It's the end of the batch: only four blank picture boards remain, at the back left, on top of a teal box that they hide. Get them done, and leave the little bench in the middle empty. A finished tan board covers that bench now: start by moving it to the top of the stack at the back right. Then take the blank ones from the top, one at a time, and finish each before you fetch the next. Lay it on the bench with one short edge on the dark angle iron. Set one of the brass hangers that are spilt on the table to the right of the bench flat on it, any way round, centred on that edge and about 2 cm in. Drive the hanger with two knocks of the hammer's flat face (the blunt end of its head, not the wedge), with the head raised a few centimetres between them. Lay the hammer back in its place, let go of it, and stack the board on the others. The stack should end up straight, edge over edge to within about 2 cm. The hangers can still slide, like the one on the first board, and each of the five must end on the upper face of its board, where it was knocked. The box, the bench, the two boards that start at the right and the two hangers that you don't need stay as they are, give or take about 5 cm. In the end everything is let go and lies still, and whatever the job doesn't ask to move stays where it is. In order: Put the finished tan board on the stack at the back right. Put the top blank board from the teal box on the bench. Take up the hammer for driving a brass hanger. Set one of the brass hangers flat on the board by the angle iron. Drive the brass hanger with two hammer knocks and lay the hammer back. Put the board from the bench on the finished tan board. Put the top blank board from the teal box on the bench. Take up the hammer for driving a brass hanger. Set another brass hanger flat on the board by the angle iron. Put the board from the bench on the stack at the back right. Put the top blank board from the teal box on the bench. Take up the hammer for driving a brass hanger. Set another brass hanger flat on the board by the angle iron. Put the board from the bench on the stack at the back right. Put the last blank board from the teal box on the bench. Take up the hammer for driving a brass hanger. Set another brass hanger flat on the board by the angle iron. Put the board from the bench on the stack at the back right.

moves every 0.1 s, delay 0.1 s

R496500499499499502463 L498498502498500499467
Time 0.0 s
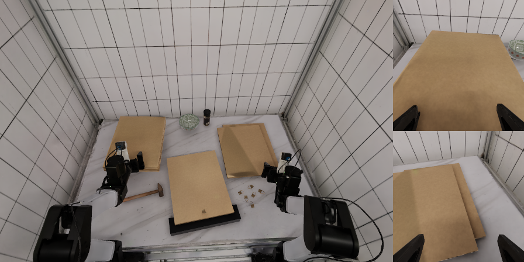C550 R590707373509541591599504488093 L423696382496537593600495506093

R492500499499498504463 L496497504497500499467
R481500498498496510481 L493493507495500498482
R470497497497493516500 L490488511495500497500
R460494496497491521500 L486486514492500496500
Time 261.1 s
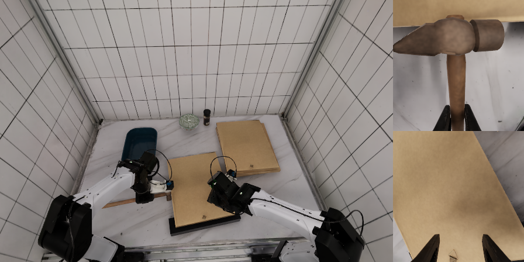C550 R520708335472587540588540474055 L451713335504600504516504401016

R504479520512496512500 L518482498516489506490
R505480520513496513500 L520481499518488505490
R509481522514496514500 L526479496521489505490
R505481518512496511500 L518481501518489504490
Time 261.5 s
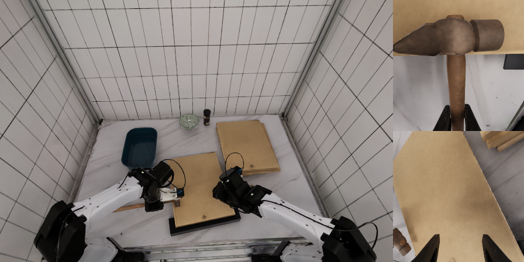C550 R523707339465582546584549478055 L459711329501599511515511402016

R504480522515495514500 L517480503522488503490
R507481526518494516500 L520478504526487503490
R508483523516496514500 L518478505525489503490
R508485526519494516500 L519478507528490501490
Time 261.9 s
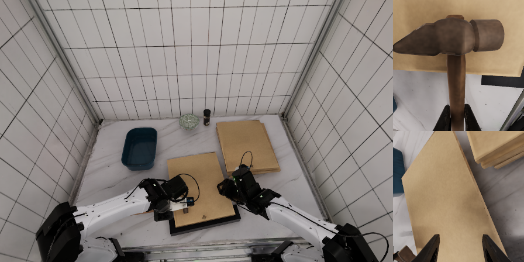C550 R530708345456573553578560483055 L469710321497597523511523403016

R507485531523493519500 L515477514532488501490
R510496533524492520500 L516477516537489502490
R511501534524493519500 L516478515538491501490
R499489527523492515500 L510478520533490499490
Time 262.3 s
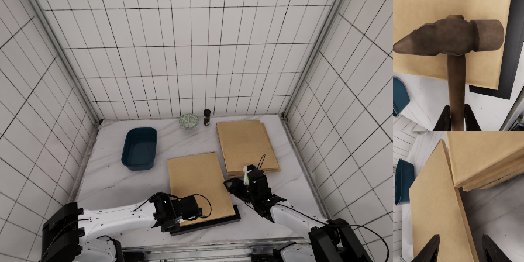C550 R536717352446560559569572490055 L474709318492591541508541409016

R495477525523492513500 L510476521535490498490
R494470524523493512500 L512475520538491497490
R496474519519494509500 L516474517541493498490
R498481512513496505500 L518472515543495497490
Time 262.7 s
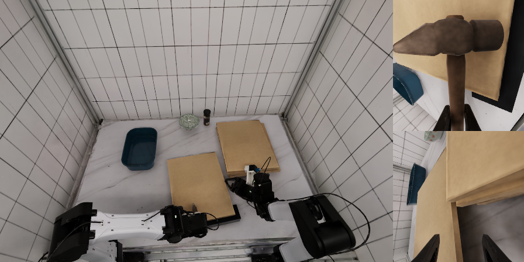C550 R536717356438547563561579501055 L476709317489582556506557418016

R496479508511497503500 L519469516545495496490
R497480508509498502500 L519465516544496495490
R498484506507498502500 L517465515537497493490
R499486505505499502500 L517465514533498492490
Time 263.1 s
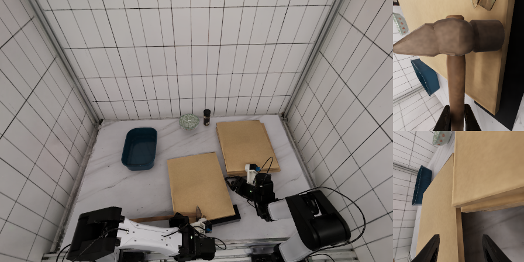C550 R535715357436542564559580506055 L480709317484564575502577436016

R499488504505499501500 L517465512531500492490
R500490504504500501500 L519464511532501494490
R501492504503500501500 L519464509531503494490
R501494503 L519463509531504494490
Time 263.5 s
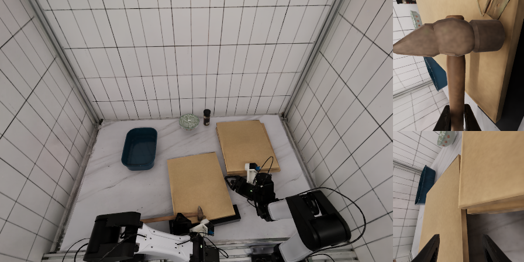C550 R535714358435539565558581509055 L481709317481551584501585448015

R500496502 L520463508530505494490
R499498502 L519464508526506494490
R499498502 L518466508522507493490
L517466508518508493490
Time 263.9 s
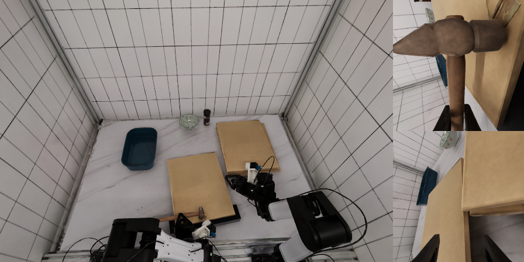C550 R535712358434538565558581510055 L482708316478539590501592460015

L517468508516508494490
L518470507515508495490
L518471507515508495490
R500502499 L517473507514508495490
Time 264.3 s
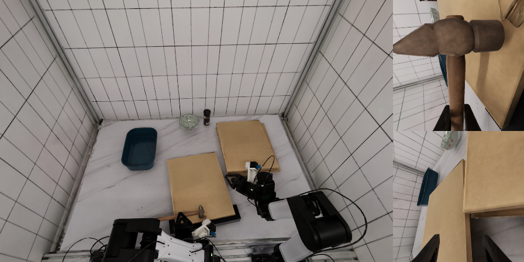C550 R535712359434538565557581511055 L483705317479536591504593464015

R500502499 L513478506513508497490
L510484506510507499490
L509487504508506499490
R501502500 L508491503506504499490
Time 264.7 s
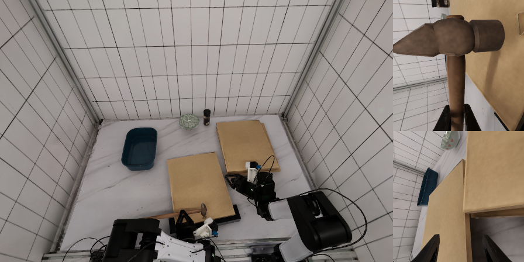C550 R535712359434538565557581511055 L485702318483531594504595470015

L506494502504503499490
L504497502503502499490
hold
hold
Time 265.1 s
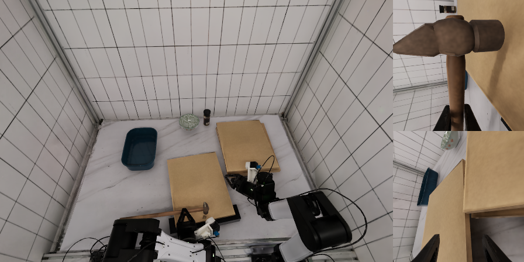C550 R535712359434538565557581511055 L487699319487526596504597475015

L499503500
L499503500
L499503500
L499502500
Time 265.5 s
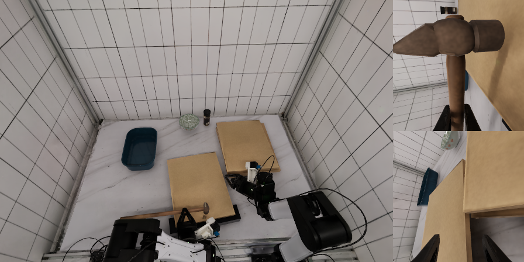C550 R535712359434538565557581511055 L487699319487525596504597475015

L499502500
L499502500
L499502500
L498502500
L498501500
L497504500
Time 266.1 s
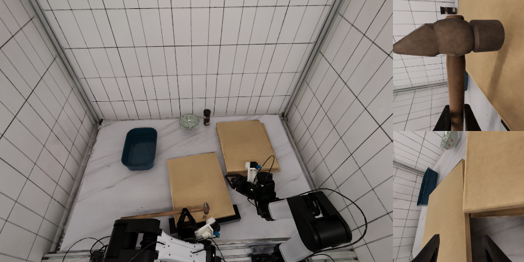C550 R535712359434538565558581511055 L487699319487525596504597475015

L496507500
L495522500
L496535499
L497545499
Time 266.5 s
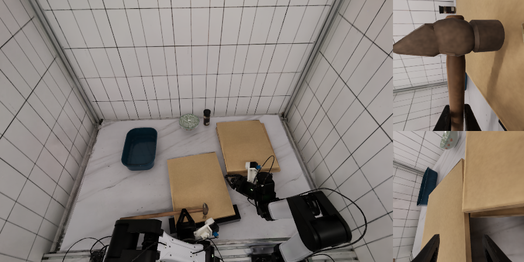C550 R535712359434538565558581511055 L486703319487525596503597475015

L499537498
L502498499499499496490
L504468499496499498490
L503460499496499499490
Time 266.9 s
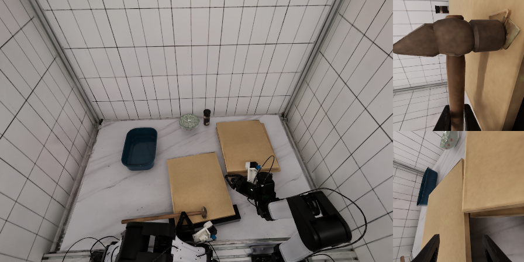C550 R535712359434538565558581511055 L485709319487524596502597476015

L502455499497499499490
L500475499
L497497500499499504490
L495519499498499503490
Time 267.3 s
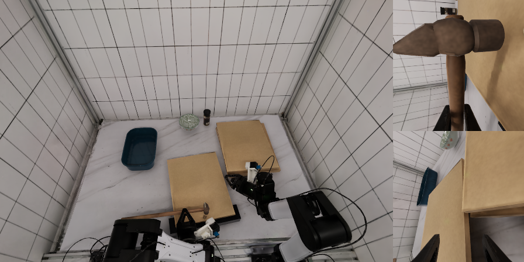C550 R535712359434538565558581511055 L487700319488525596506597475015

L495534499498499503490
L495545498
L497538498
L501500499
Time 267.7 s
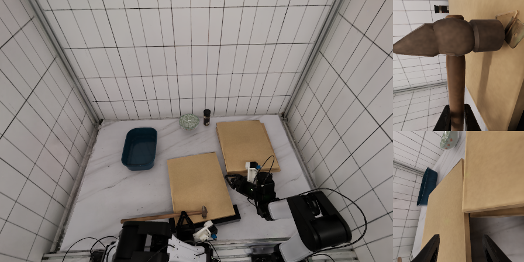C550 R535712359434538565558581511055 L485709319487524596502597476016

L503469499497498498490
L499462500491498498490
L496457502487498497490
L489471505481498497490
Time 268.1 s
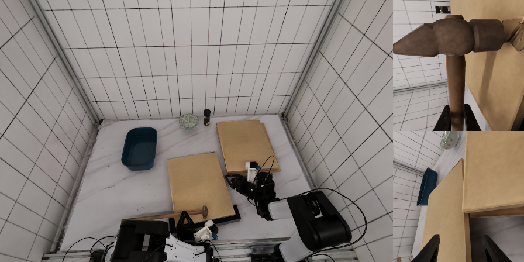C550 R535712359434538565558581511055 L486702319488529595506596472016

L485489507476498498490
L483506508472498500490
L487512506470499499490
L491511504470501496490
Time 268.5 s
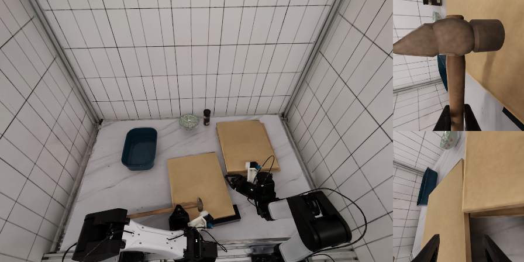C550 R535712359434538565558581511055 L479699322484549585511587452016

L493510503470502494490
L494509503470502492490
L496508502470502491490
L497508502470503491490
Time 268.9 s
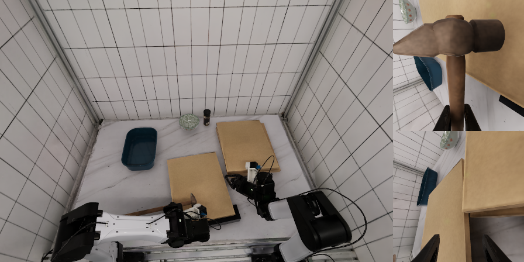C550 R535712359434538565558581511055 L474701324483569570516572433016

L498508501470503490490
L496507502471504489490
L495505504472504488490
L490504509474505487490
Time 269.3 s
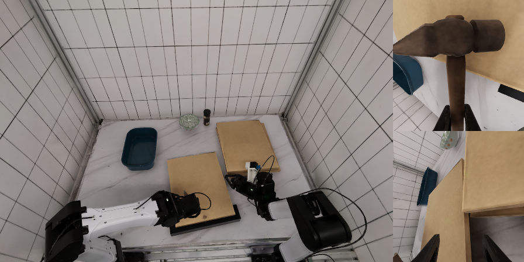C550 R535712359434538565558581511055 L466706327483588544523547415016

L486504513476505487490
L493502510482507487490
L493502511486508487490
L492502513487509487490
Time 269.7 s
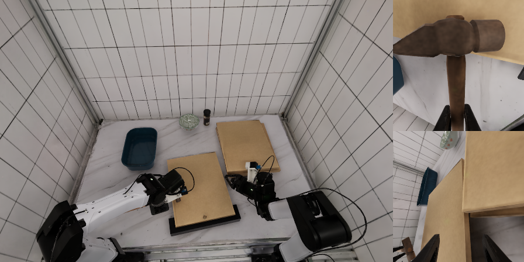C550 R535712359434538565558581511055 L457708332486596526529529409016

L484503518487508488490
L491501515492507489490
L493503516492509489490
L493503519492509488490
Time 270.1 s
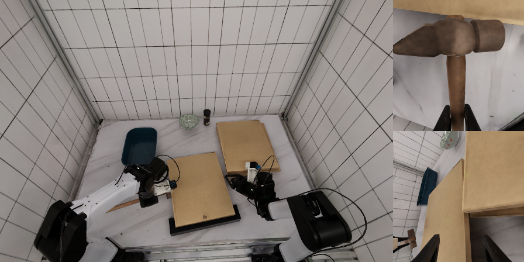C550 R535712359434538565558581511055 L447711336489599513530516406016

L485504526490507488490
L491500525494506489490
L497506525492507487490
L499514523489507486490
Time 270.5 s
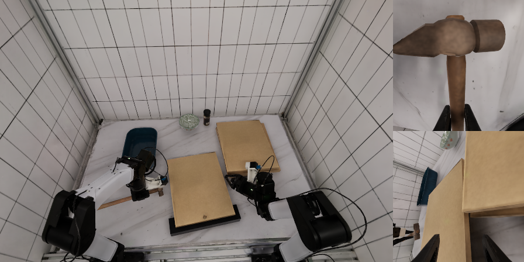C550 R535712359434538565558581511055 L438714340491600502533505406016

L503513520490506487490
L510519515490505487490
L520522509491505487490
L523522508494505487490
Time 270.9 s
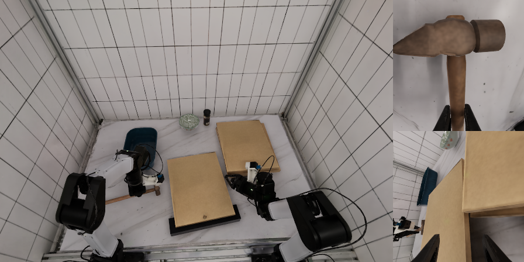C550 R535712359434538565558581511055 L434723344494599486532488406016

L520519508498503488490
L518509509502503488490
L516506509503502489490
L515505505501502490490
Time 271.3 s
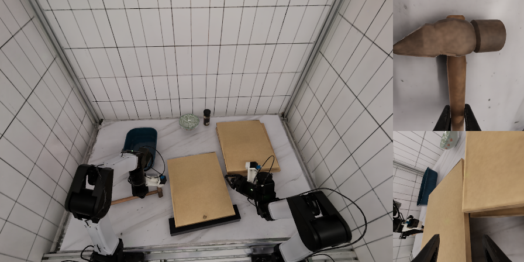C550 R535712359434538565558581511055 L436728345496599483530485406015

L514504503501502491490
L513504502501502491517
L513504502501502491517
L513503502500502491515
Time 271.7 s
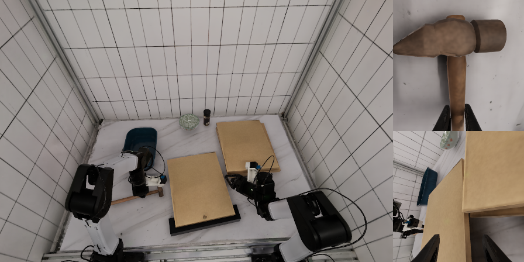C550 R535712359434538565558581511055 L436728345497599484530485406023

L513502502500502491500
L511501501500502493500
L508501500500501494500
L505497500499501496500
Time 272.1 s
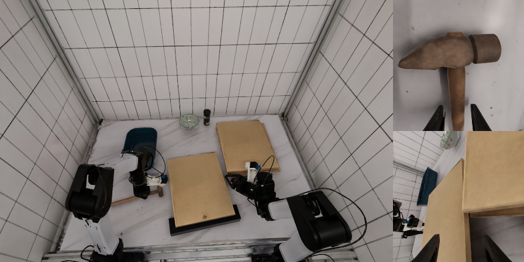C550 R535712359434538565558581511055 L438729346502599485528485405031

L502494500
L500483501
L498473503
L497462506
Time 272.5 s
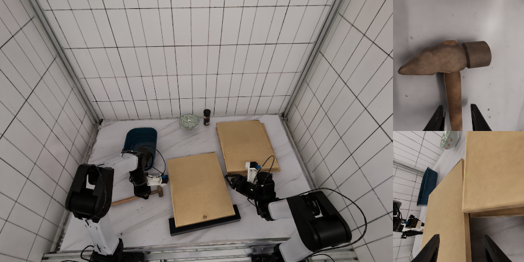C550 R535712359434538565558581510055 L440727346505598483526482405031

L496455506
L496458503
L496463500
L496474497
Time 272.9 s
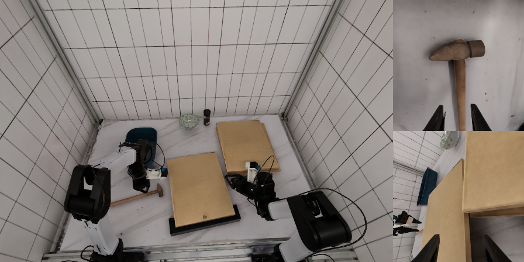C550 R535712359434538565558581510055 L440719349505599484526483405031

L495482496
L496486497
L496487500
L497487501503499501500
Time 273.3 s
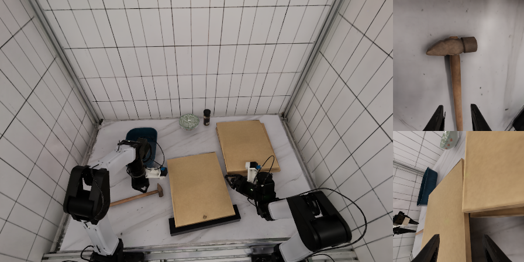C550 R535712359434538565558581510055 L440717348505598481526481405031

L497487502503499501500
L497488502503499501500
L498492502
L498497501
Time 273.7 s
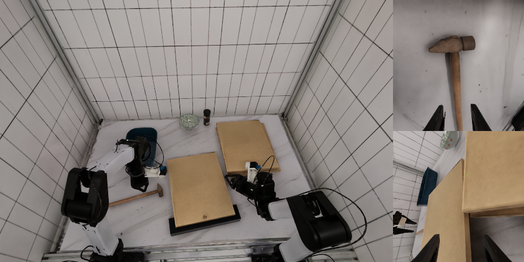C550 R535712359434538565558581510055 L439713348505599484526483405031

L498500500
L498501501
hold
hold
